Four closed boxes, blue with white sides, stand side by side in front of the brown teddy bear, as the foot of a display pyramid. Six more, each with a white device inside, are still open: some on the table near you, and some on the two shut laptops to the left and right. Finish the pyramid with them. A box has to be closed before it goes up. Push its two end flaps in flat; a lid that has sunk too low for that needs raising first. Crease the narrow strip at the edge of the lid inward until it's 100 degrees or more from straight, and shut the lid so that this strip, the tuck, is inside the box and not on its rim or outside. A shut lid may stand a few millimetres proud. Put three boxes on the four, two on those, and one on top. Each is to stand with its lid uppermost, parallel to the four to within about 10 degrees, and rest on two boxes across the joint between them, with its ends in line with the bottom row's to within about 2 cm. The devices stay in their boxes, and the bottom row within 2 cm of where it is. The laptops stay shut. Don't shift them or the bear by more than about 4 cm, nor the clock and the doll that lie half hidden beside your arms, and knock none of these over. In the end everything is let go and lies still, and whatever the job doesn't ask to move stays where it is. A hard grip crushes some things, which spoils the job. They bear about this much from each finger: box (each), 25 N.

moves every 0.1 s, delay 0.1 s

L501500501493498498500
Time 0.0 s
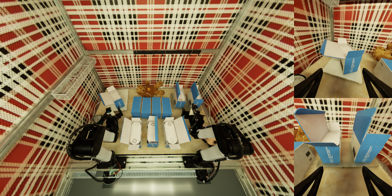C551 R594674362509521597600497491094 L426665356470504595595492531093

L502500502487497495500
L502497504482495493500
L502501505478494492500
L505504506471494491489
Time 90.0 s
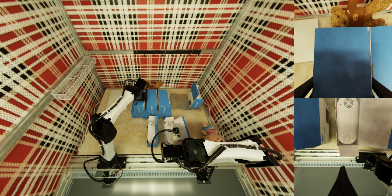C551 R542655277501596527600498504000 L485651372504587549600498495081

L501494504
L500495502
L500496501
L500496501
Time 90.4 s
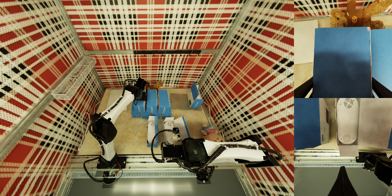C551 R542655277501596527600498504000 L485650373505586551600498495081

L500497501
hold
hold
L499502499
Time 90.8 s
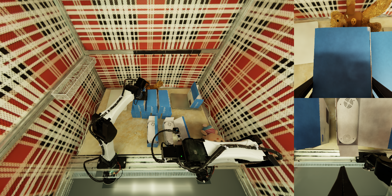C551 R542655277501596527600498504000 L485649373505585552600497495081

L499502499
L499502499
L499502499
L499501499
L499501498
L499501499
L497511501497499501500
L496521504495498502500
L496526505494498503500
L496527504494499503500
L498519502496499502500
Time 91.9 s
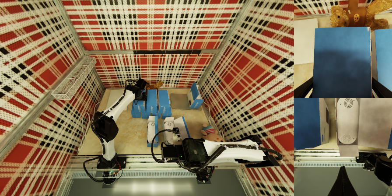C551 R542655277501596527600498504000 L484656375502588547600500496081

L498512500497499501500
L498505499499499500514
L498502499499499500506
L498501498499500499508
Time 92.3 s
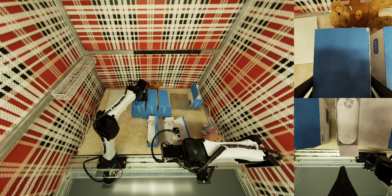C551 R542655277501596527600498504000 L484656376501588548600501497090

L500501495
L500501493498500499500
L499500492
L499478488503501497500
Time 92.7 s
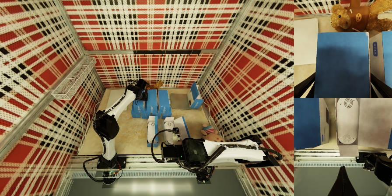C551 R542655277501596527600498504000 L484656376501587549600500497092

L498456484507501495500
L499446481510502494500
L501445479510502494500
L501466483505502496500
L502488487
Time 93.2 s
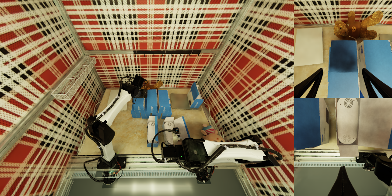C551 R542655277501596527600498504000 L483637374507579561600494497092

L503505489496502500500
L503510489495502501500
L503510489495502501500
L503510489495502501500
L502510490495502501500
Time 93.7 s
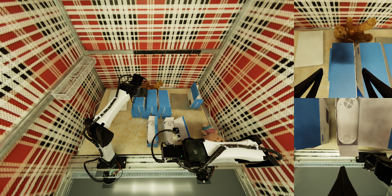C551 R542655277501596527600498504000 L483636373507579561600494496092

L501509491496501500500
L500507493497501500500
L500503495
L501497498
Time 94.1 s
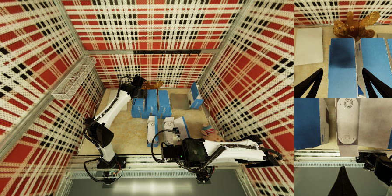C551 R542655277501596527600498504000 L483640371507582557600495495092

L500494499
L500495500
L500497501
hold
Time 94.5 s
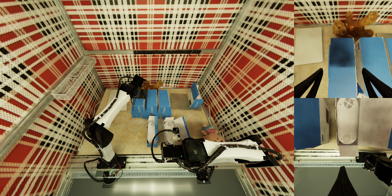C551 R542655277501596527600498504000 L483639371508581558600494495092

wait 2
R495508489495500505500 L491490496502500499500
R491518479491501509500 L481480490505501499500
R490519477490501511500 L479478488506502499500
R488525486493501510500 L471479487506501499500
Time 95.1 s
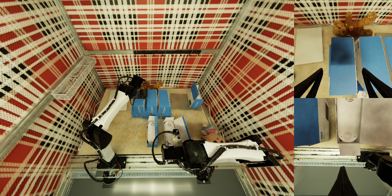C551 R542660273497597523600502504000 L481635367509580560600493494092

R486531496497500508500 L468484489506500500500
R492539500499499503500 L467493488504500501500
R497541501499498500500 L467495486504500501500
R496527501 L478496492504501500500
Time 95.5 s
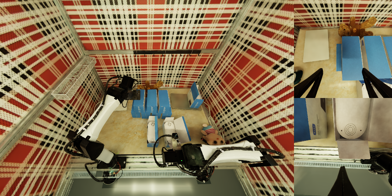C551 R542672272497598521600502505000 L470630361509577563600493495092

R500504507499497499500 L478495491505501500500
R504485513499496497500 L476495490505501501500
R502478521499496498500 L471498484505500501500
R498477525499495500500 L468496481506500502500
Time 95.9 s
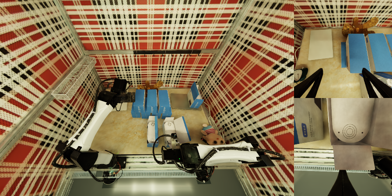C551 R543672275498598521600501506000 L462629356508575566600494495092

R495484529500495501500 L470496479507500502500
R493490530500494502500 L471497479507500502500
R492497531500495503500 L472501478507500502500
R488501533500496504500 L472503477507499502500
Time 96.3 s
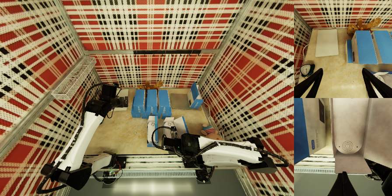C551 R543669285498598522600501506000 L451628346505571570600495497092

R486508529501498504500 L474506475508499503500
R486515525501499504500 L475506475508499503500
R490521514500500503500 L476509475508499503500
R495526507 L477510475508498504500
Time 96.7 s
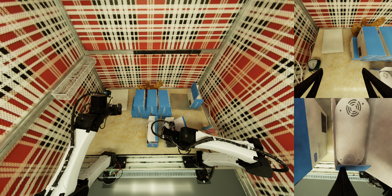C551 R542673293496597523600503504000 L442630334501566575600497501092

R503519500498500498500 L486508487506500503500
R510513496496500494500 L495504498504501502500
R513499496496500492500 L499499508502502501500
R515484498497499491500 L500503510
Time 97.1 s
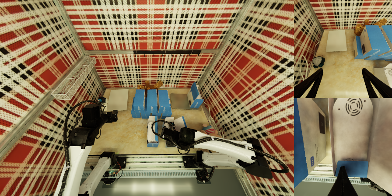C551 R542674293495597523600504504000 L438631328499562579600499501092

R516471499497499491500 L499503509
R506467514504498494500 L499501508
R498471528511498497500 L499501507
R495480535514498497500 L500501505
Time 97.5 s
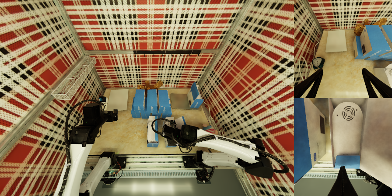C551 R543666295499597524600500505000 L438631330500562579600500501092

R495483542517498497500 L500501502
R492482548519498498500
R491481553521498498500
R491481555522498497500
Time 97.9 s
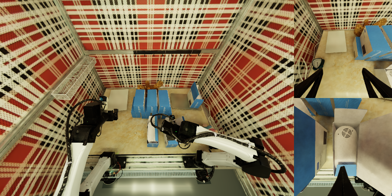C551 R543663305502593537600495506000 L438631331500561579600500500092

R491481555522497497500
R491481554521497497500
R490484552516497499500
R489486551512497500500
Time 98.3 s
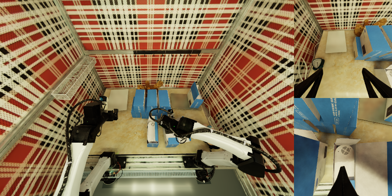C551 R542660318505586551599490507000 L438631331500562579600500500092

R489489551508497501500
R489492551506497501500
R489493553505498502500
R488494554505499504500
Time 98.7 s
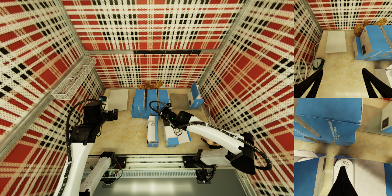C551 R542660332507583555599488506000 L438631331500562579600500500092

R489507541505501505500
R491519528504502505500
R496516503503502504500
R501510485501503503500
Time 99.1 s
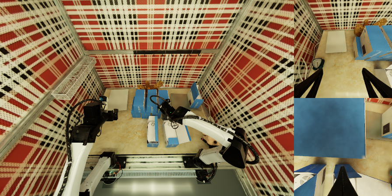C551 R541664340507582556599489504000 L438631331500562579600500500092

R500505478502502504500
R498501476504502505500
R499504477504502504500
R498506479504503503500
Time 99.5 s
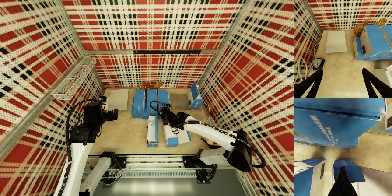C551 R542668331506583555599490505000 L438631331500562579600500500092

R496510485504502504500
R494511490505502505500
R495516498504502504500
R494519504504501503500
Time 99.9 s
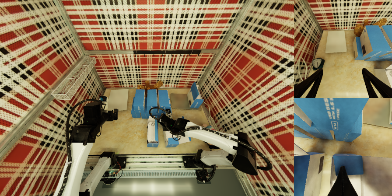C551 R542674324505583555599490505000 L438631331500562579600500500092

R500514503502501500500
R507516497497500496500
R512502492494501493500
R516488489493501492500
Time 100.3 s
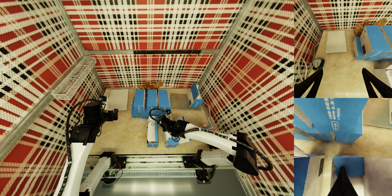C551 R541674325505581559600492504000 L438631331500562579600500500092

R517480489494501492500
R511467490499502495513
R505457491505502499513
R503460493507502500510
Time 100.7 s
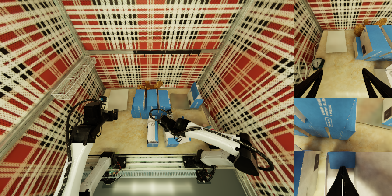C551 R545668321511583554599484505012 L438631330500562579600500500092

R504461490509502500521
R505465488509502499521
R504466486509501499511
R505473493508502499500
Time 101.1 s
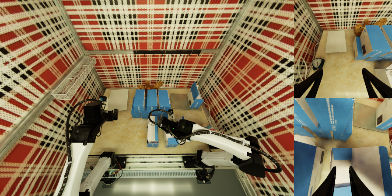C551 R544658316509580560599485506033 L438631330500562579600500500092

R505476495507503499521
R505478496507502499521
R502478495507501500512
R502480497506501500500
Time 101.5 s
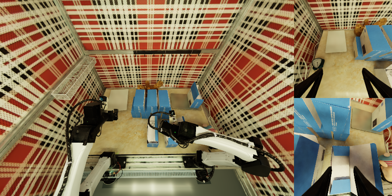C551 R544654313510577563598483506054 L438631330500562579600500500092

R502481498506502501500
R502481499506502501500
R501482499506501501500
R501482499505501501500
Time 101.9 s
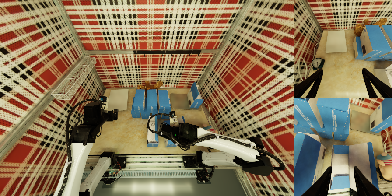C551 R544651311510576564598482506054 L438631330500562579600500500092

R501483500505501501500
R501486501505501501500
R502489503504502501500
R502490504504502501500
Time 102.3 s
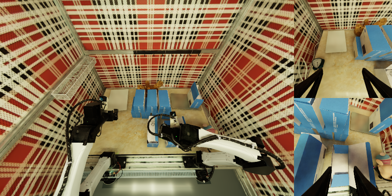C551 R544649310510575565598482506054 L438631330500562579600500500092

R501490504504501501500
R501490504504501501500
R500491504503501501500
R500494502
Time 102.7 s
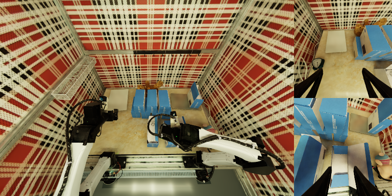C551 R544648311510574567598483505054 L438631330500562579600500500092

R500497501
hold
hold
hold
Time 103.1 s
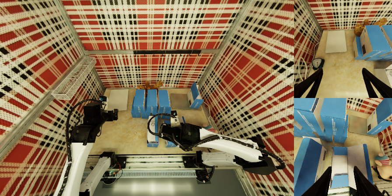C551 R544647311510573568598483504054 L438631330500562579600500500092

R509500505500497499500
R518500511499493498500
R528501515499492498500
R532504516498493498500
R527507515498492499500
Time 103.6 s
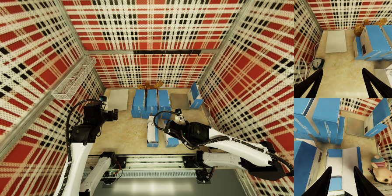C551 R555644315510571569598482505054 L438631330500562579600500500092

R524508515497492500500
R519512516498494502500
R514515518500495504500
R502526515501496504500
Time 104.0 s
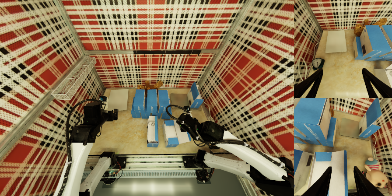C551 R567646320511571570598482503054 L438631330500562579600500500092

R493533513501498505500
R489539510500498505500
R491541508499500505500
R487527503499501504500
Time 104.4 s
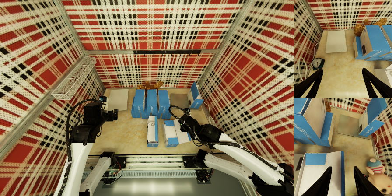C551 R569657321513571569598480502054 L438631330500562579600500500092

R482513500498502503500
R474501501499501504500
R471496501500501504500
R471492502501501504500
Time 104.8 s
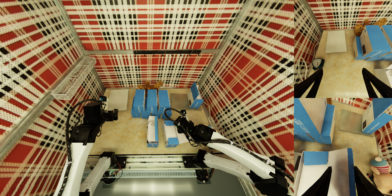C551 R563660321512573567598481503054 L438631330500562579600500500092

R471493501501502503500
R469496501500500501500
R467497501499499501500
R488501502499498499500
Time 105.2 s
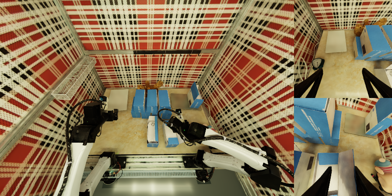C551 R554657321511572568598481504054 L438631330500562579600500500092

R509504504501499497500
R520511503502501490500
R520518504503503483500
R512524503502502478500
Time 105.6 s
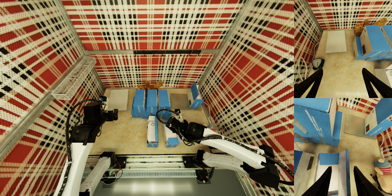C551 R556658321516570570597476502054 L438631330500562579600500500092

R509529501500501474500
R506524497497499482500
R504517496496499490500
R499502495496500497495
